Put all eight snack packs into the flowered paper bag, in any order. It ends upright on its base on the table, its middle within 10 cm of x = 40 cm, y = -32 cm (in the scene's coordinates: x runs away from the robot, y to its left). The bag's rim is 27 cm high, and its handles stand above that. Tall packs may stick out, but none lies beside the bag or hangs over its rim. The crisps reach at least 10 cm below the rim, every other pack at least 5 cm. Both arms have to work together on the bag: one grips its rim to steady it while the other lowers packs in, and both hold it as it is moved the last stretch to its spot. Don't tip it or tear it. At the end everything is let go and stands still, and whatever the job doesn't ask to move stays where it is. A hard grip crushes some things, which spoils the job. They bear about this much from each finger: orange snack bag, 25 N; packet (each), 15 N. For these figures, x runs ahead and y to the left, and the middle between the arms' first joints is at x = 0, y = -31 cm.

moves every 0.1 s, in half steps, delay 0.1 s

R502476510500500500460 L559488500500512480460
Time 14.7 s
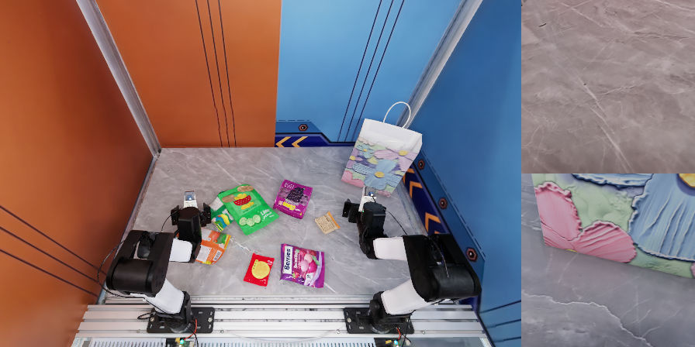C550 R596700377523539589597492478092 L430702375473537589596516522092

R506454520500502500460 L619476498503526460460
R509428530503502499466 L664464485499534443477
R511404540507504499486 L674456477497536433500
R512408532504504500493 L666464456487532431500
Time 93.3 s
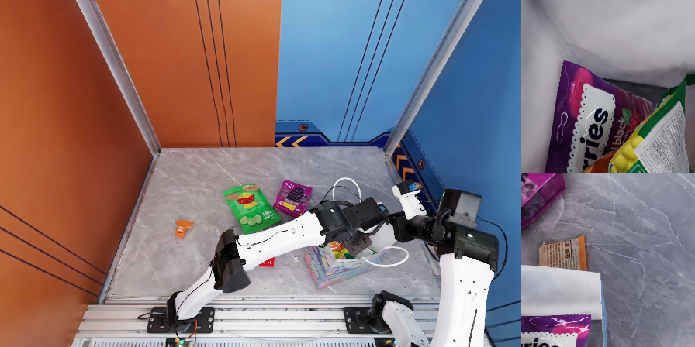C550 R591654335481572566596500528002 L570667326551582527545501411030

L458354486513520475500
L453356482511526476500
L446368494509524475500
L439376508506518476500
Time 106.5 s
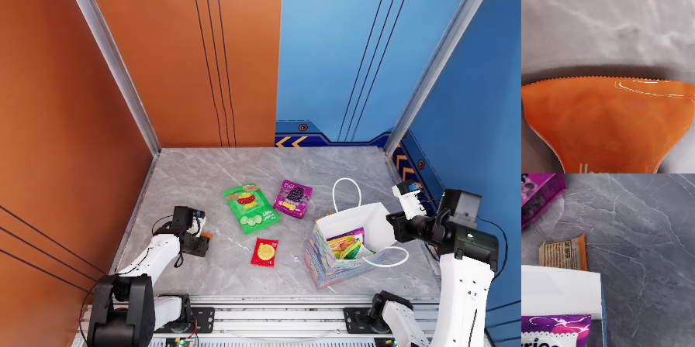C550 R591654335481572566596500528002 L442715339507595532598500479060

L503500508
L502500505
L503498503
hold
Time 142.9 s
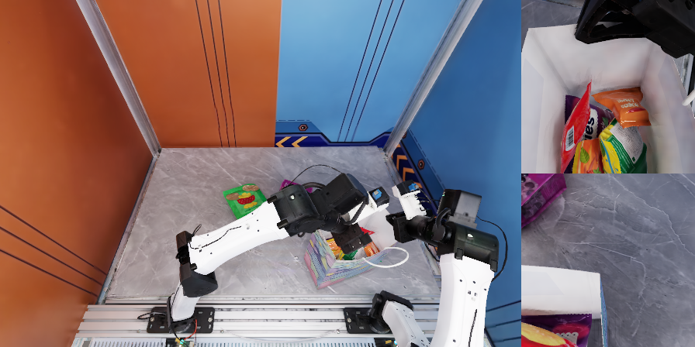C550 R591654334481573566596500528002 L556634321571566523526506404086

L396480620559524504500
L409510626563530510500
L427548625563534517500
L442568625562536519500
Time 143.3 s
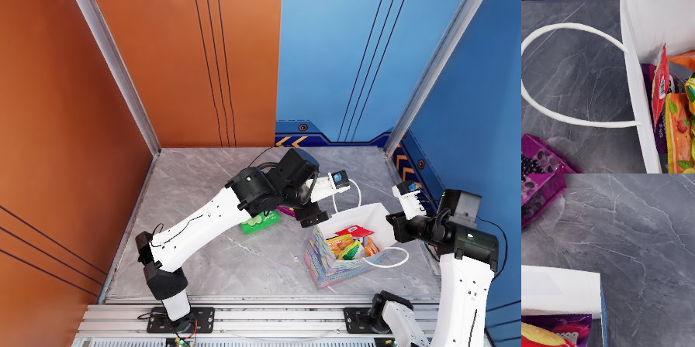C550 R591654334481573566596500528002 L537636339569565532515530406086

L456586618559536520500
L462596615555536518500
L467598608553534515500
L466600605550532511500
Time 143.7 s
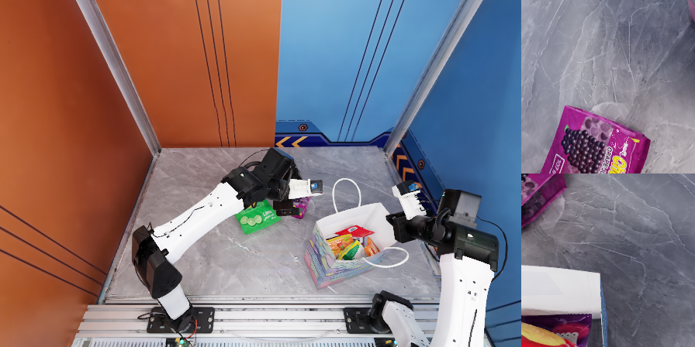C550 R591654334481573566596500528002 L528656355564569533495547412086

L467604599546530509500
L467612595542528510500
L469612585537526510500
L469612574534524508500
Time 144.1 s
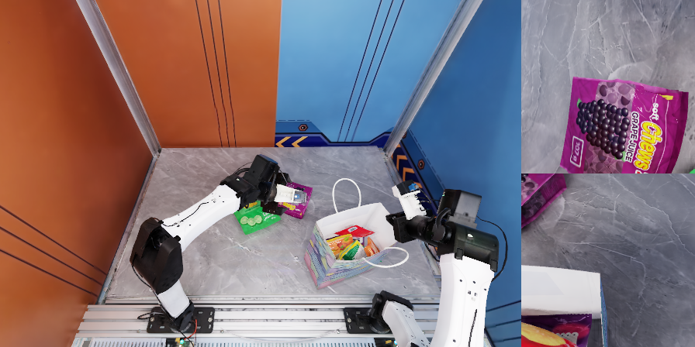C550 R591654334481573566596500528002 L521675367563569536480559422086

L469598561530522507500
L470584552526518505500
L480552539522514501500
L490528528516508498500
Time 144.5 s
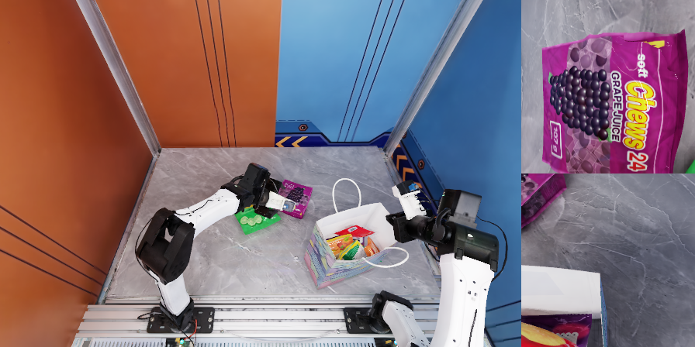C550 R591654334481573566596500528002 L516689373562569537470565430086

L496512520511506496500
L495510515506502496500
L492516514
L490518513
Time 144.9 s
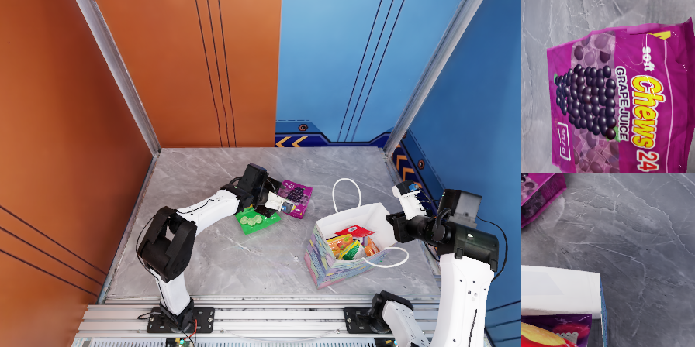C550 R591654334481573566596500528002 L516688374564566538468568434086

L491518511
L493516506
L497508501
hold
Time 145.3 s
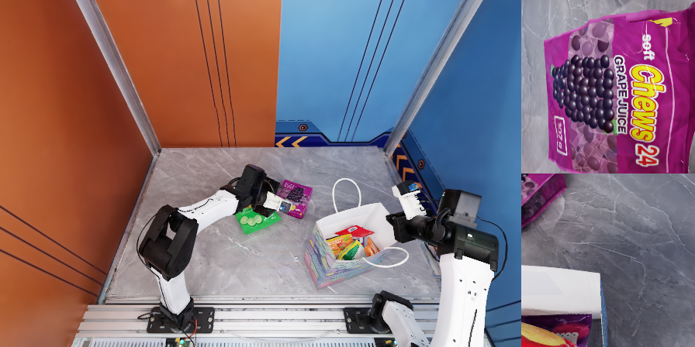C550 R591654334481573566596500528002 L515690375564566538469568434086

hold
hold
L506526507500498500506
L512552512500496500506
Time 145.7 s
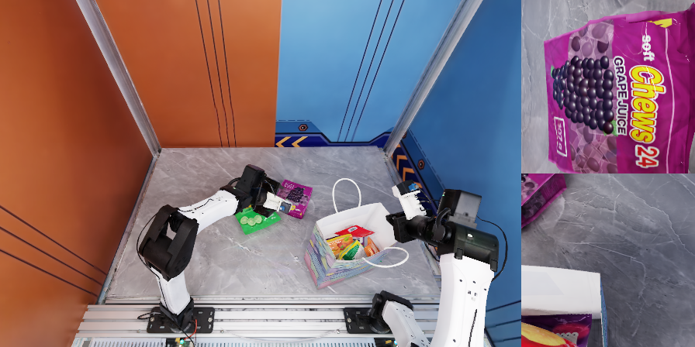C550 R591654334481573566596500528002 L515690376565566539469569434088

L514568513
L515568511
L518544514
L524522519505494498500
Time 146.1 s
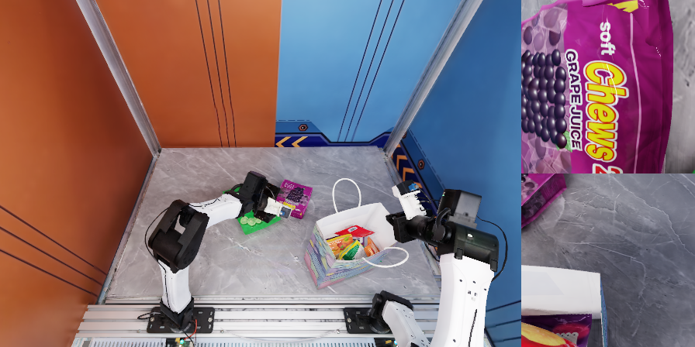C550 R591654334481573566596500528002 L516703377564568537468567432091

L530514522505494498500
L535512524
L537506525
L535506524
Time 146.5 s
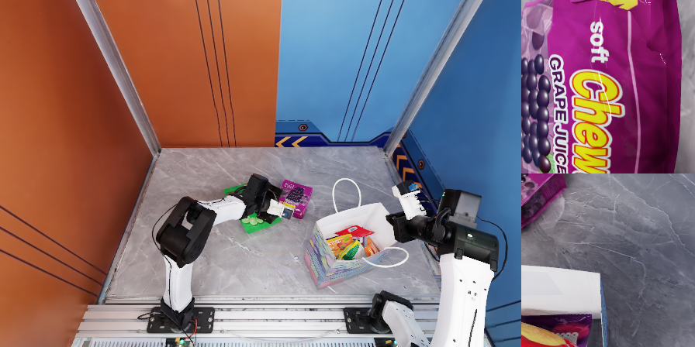C550 R591654334481573566596500528002 L520706379565566538470568434091

L529506519
L520502515
L515502515
L518504514
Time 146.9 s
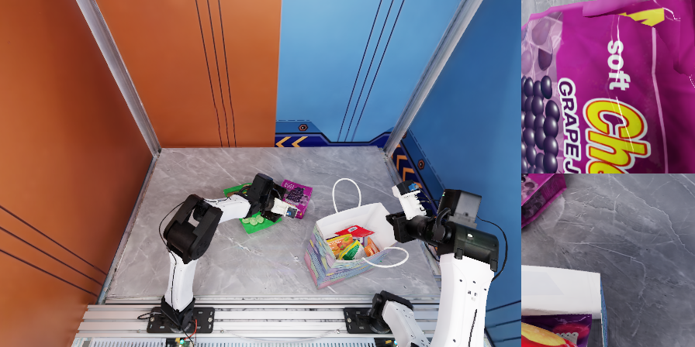C550 R591654334481573566596500528002 L523707381565565538470569434091

L520506515
L521508516
L517508512
L511506509498494504500
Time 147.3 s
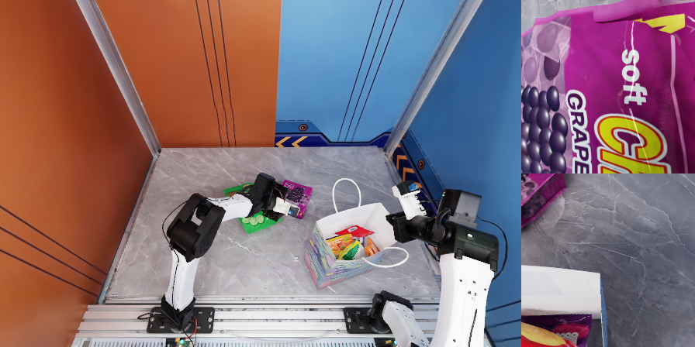C550 R591654334481573566596500528002 L525708383565565539470569434091

L508504506498494504500
L507504505498494504500
L507504505498496504500
L507502505498496504500
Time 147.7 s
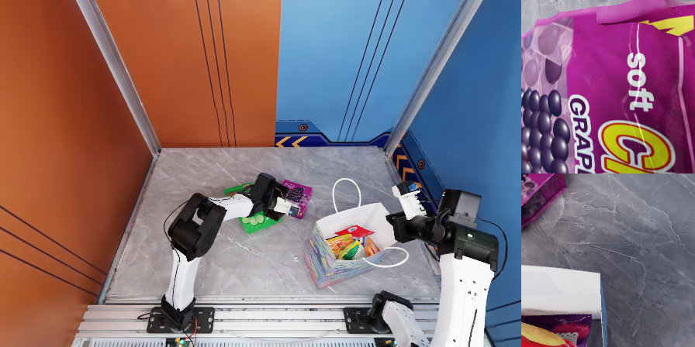C550 R591654334481573566596500528002 L525708383565565539470569434091

L505504504
hold
hold
hold
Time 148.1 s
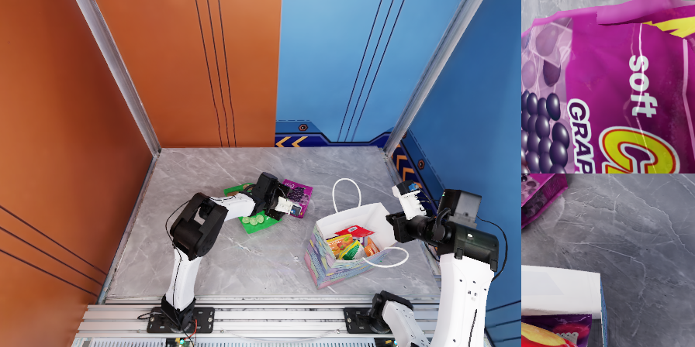C550 R591654334481573566596500528002 L526708384564566540471569434091

hold
hold
L501500498500500500491
L501500498500500500491
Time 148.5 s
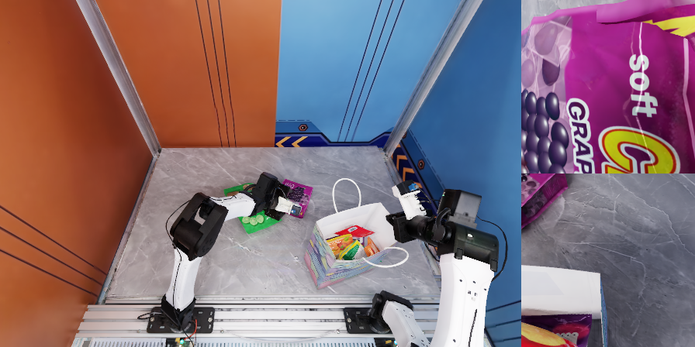C550 R591654334481573566596500528002 L526708384563566540470568433088

L500498500500500500482
L502496501501500498482
L502496501501500498482
L502494501503500499482
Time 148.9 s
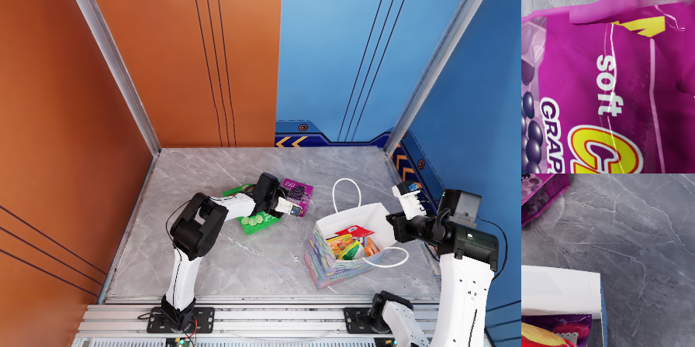C550 R591654334481573566596500528002 L526709383563567540470568433066

L500496500501500498482
L497504497497500501482
L499502497500500500482
L498500499500500500482
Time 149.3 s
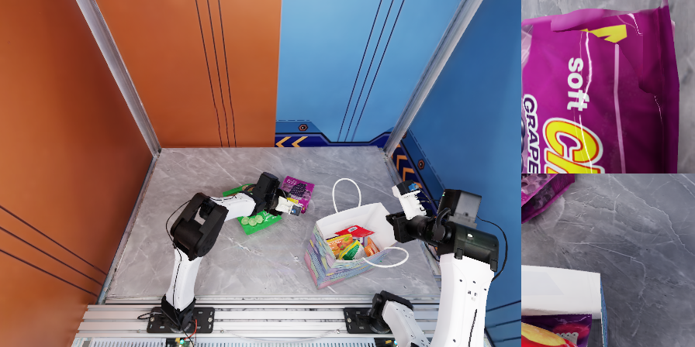C550 R591654334481573566596500528002 L526708384563566540471568433046

L498500499500500500482
L498500499500500500482
L498500499500500500491
L498500499500500500491
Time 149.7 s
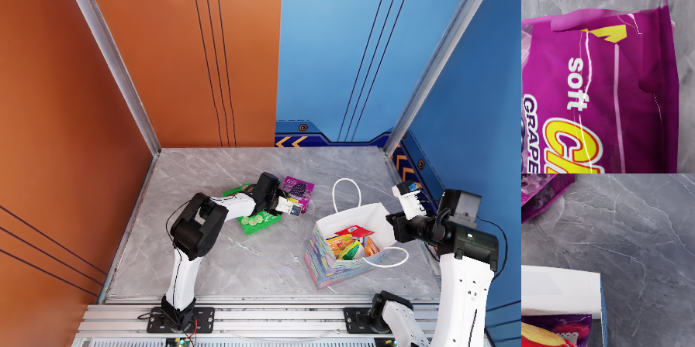C550 R591654334481573566596500528002 L526708384563566540471568433044

L498500499500500500491
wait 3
L493488495
L490476493
L485458489
L483442484
L483422484
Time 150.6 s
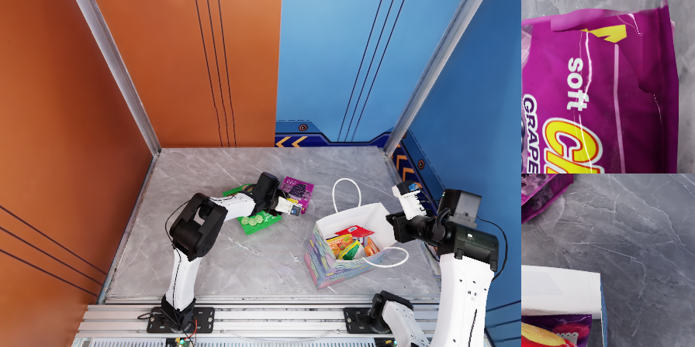C550 R591654334481573566596500528002 L525708382562568538469566432044

L484402491
L486388496509502495490
L488378501510502493490
L493392510512502492490
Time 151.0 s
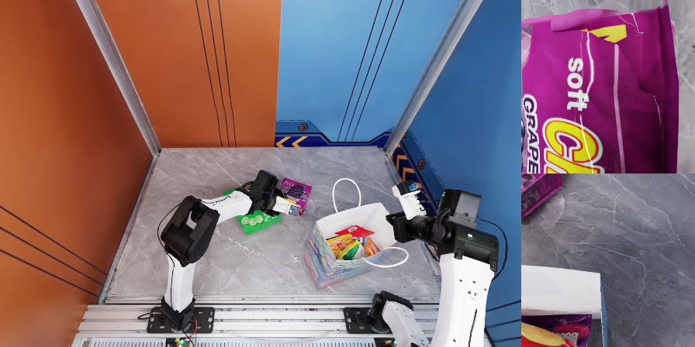C550 R591654334481573566596500528002 L522701378560571536468563429044

L500410515515502491490
L504428515515502491490
L506438516513504490490
L506438516513504490490
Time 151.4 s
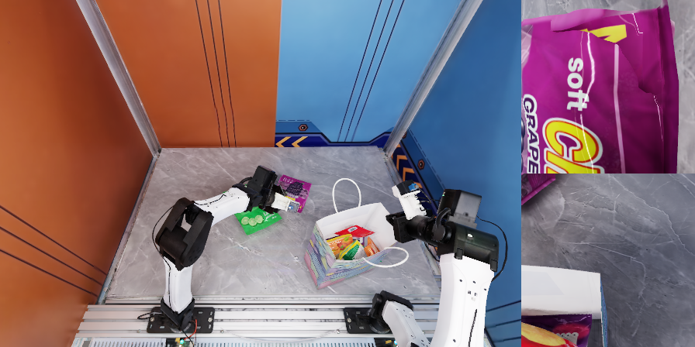C550 R591654334481573566596500528002 L521698378560572536468562428044

L508436517516504489490
L508438517516502489490
L510448513513502490490
L509466509508502492490
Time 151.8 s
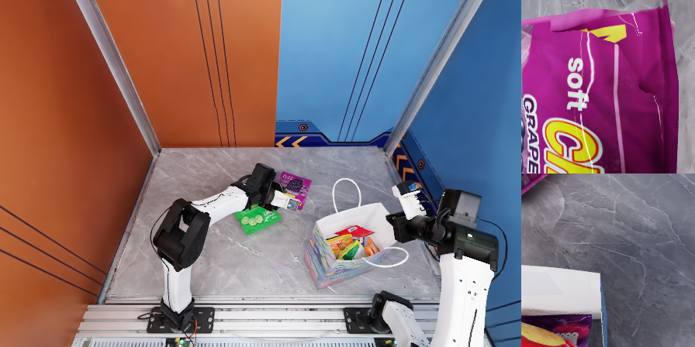C550 R591654334481573566596500528002 L521691379562568539470566432044

L507488505504502495490
L503502503
L499506502
L500508500
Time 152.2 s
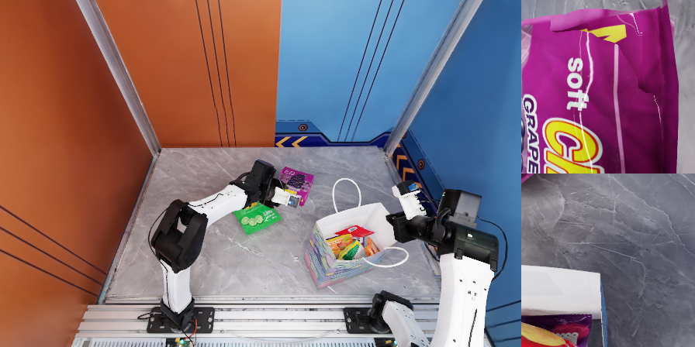C550 R591654334481573566596500528002 L522689380564566540470569433044

L500508500
L500510500
L499510497
L499510497
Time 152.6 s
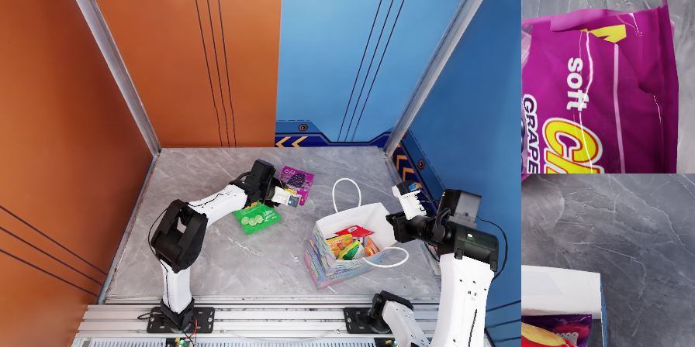C550 R591654334481573566596500528002 L522688380564565540471569434043

L499510497
L499512497
L499510497
L488460484495494496490
L479408469492490488490
L467360450489486480490
L461324439490484474490
L458320431486484472490
L456332426482484472490
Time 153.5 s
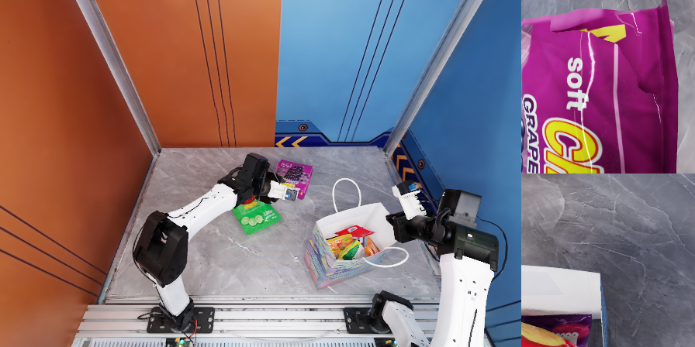C550 R591654334481573566596500528002 L517665373568559543483571431043

L455352414477486472490
L453364403475488472490
L455372390472490470490
L457372385473494468490
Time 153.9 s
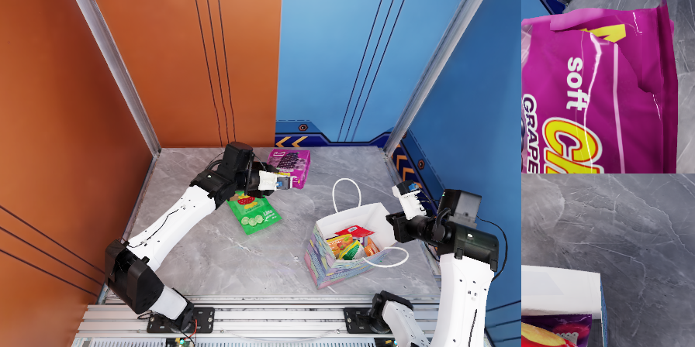C550 R591654334481573566596500528002 L511642360574551544498568427043

L466376374470500465490
L475384364466504463490
L492396356457514459490
L507404352451522457490
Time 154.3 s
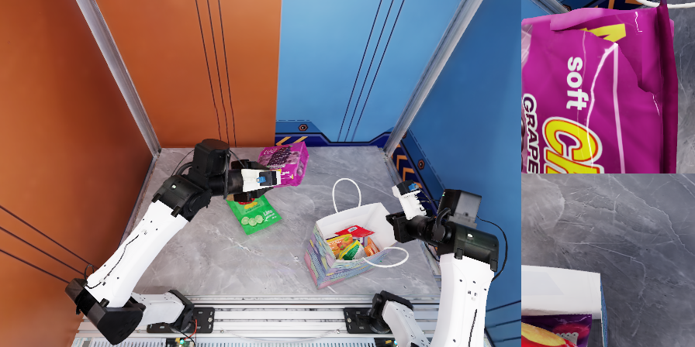C550 R591654334481573566596500528002 L505621342583539540510559420043

L534420353443534455490
L556428359437544455490
L585448378431552458490
L605458396427554461490
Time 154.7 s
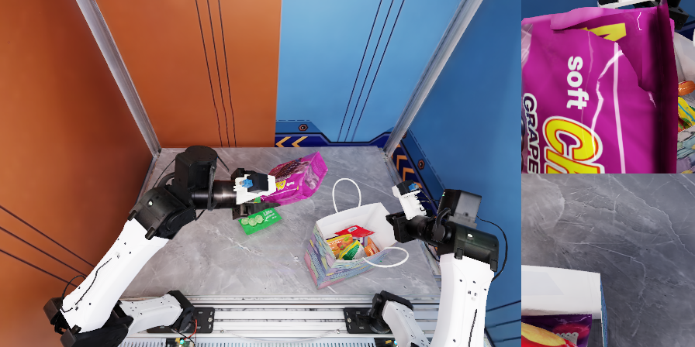C550 R591654334481573566596500528002 L512610320596526513503534406043

L616486425431552469490
L624514448433548479490
L613532471444536488490
L598532480453530492490
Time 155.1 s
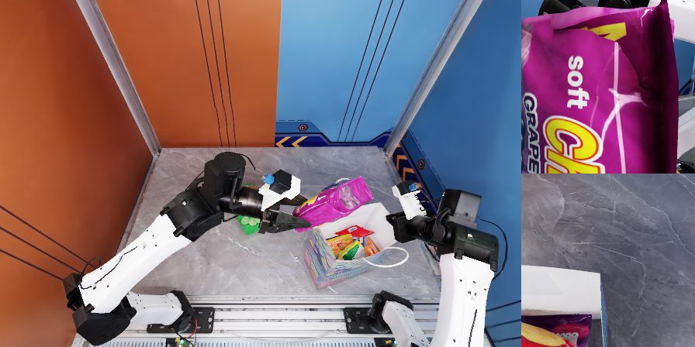C550 R591654334481573566596500528002 L530613309597515482481501402043

L561512486471518492490
L531494490486510492490
L512486492494504493490
L507488494498504495490
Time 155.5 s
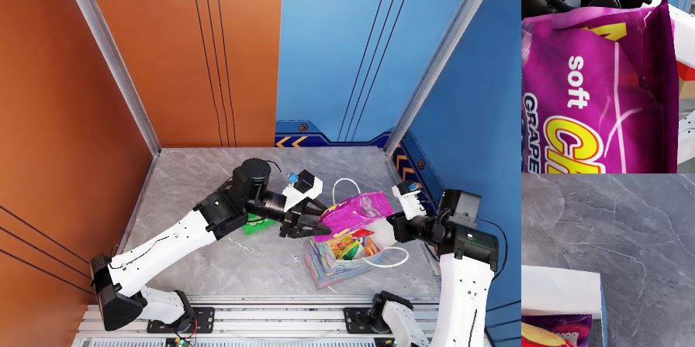C550 R591654334481573566596500528002 L537615308596510474475490404043

L507494494
L506498496
L508500497
L506502501
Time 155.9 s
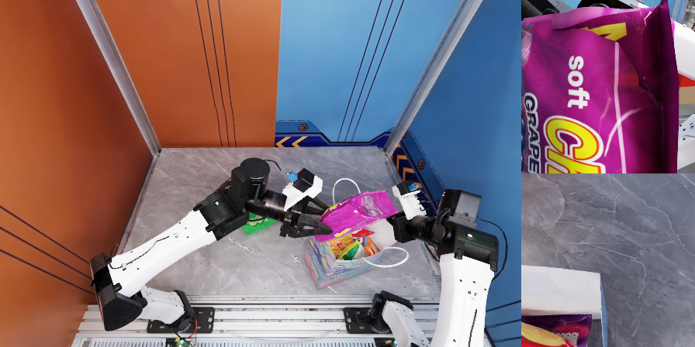C550 R591654334481573566596500528002 L537614307596508472473489404043

L505504502
L503504503
hold
hold
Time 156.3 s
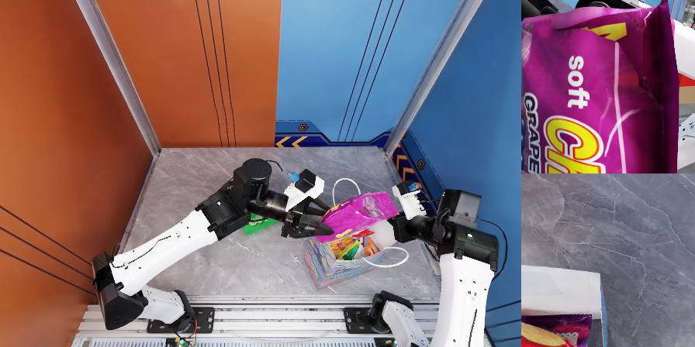C550 R591654334481573566596500528002 L538614308596508472473489404043

hold
L513524506493502506490
L526550510485504513490
L534566513478504521490
L535572511474504528490
L526556505475502533490
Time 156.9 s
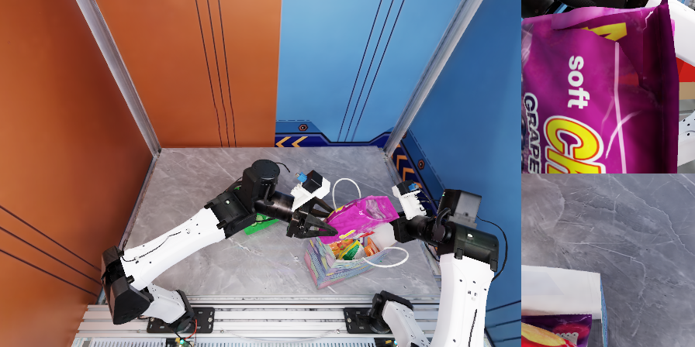C550 R591654334481573566596500528002 L543622310595513470473480406043

L518536499477500538490
L512516497480496541490
L508514497482494547490
L508530501482490551490
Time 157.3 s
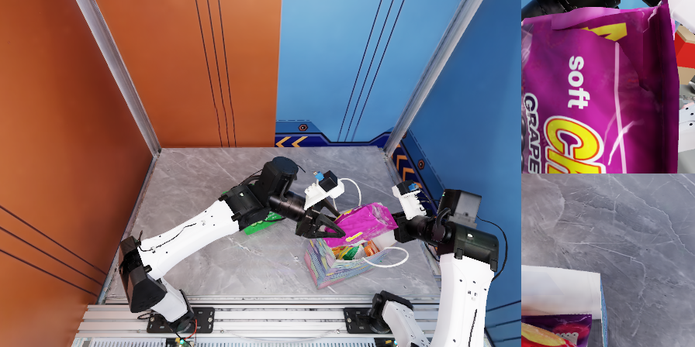C550 R591654334481573566596500528002 L547624310591525468477466409043

L511550505479488556490
L515566506479486556490
L516570507479486556490
L519568506479486552490
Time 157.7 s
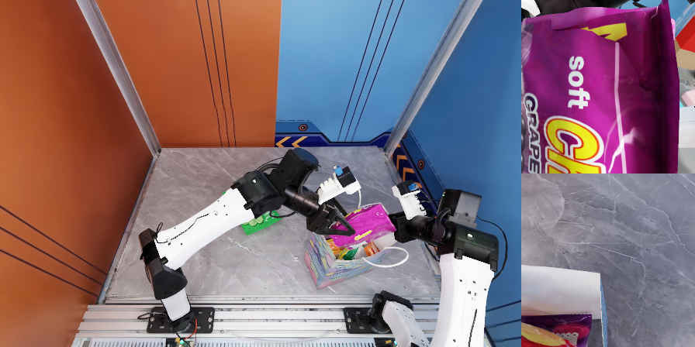C550 R591654334481573566596500528002 L553628312586542470490456411043

L520564504481484548490
L518562504482484545490
L513558501484486541490
L504548502485490533490
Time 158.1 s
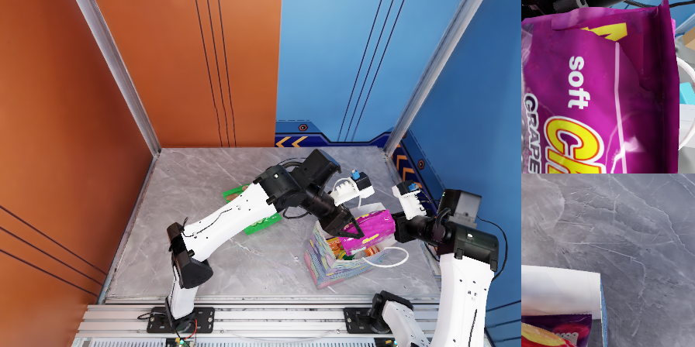C550 R591654334481573566596500528002 L559635313579554471504449414043

L497544501488490527490
L494538499489492524490
L496532498491494520490
L497524497493496516490
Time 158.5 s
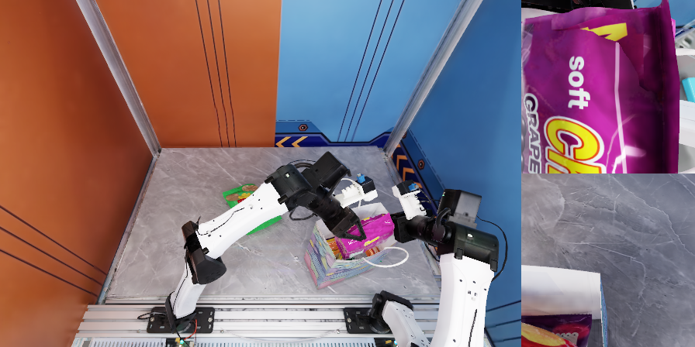C550 R591654334481573566596500528002 L561639314575560471511446416043

L495526496493496516490
L495526496494494515490
L497528497494494515490
L497526497494496513490
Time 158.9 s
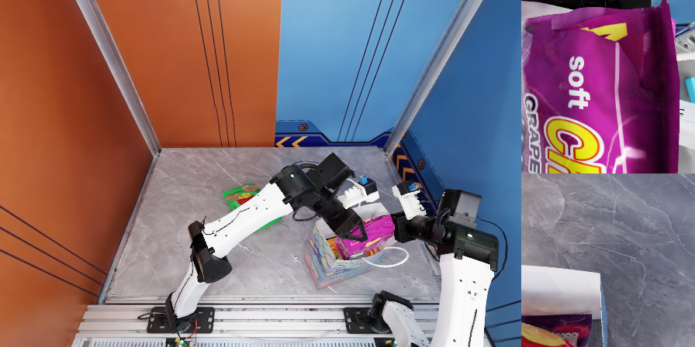C550 R591654334481573566596500528002 L562641314573562472514445418043

L496524498496496514490
L494522499497498512490
L493516497498498510490
L489512495497498507490
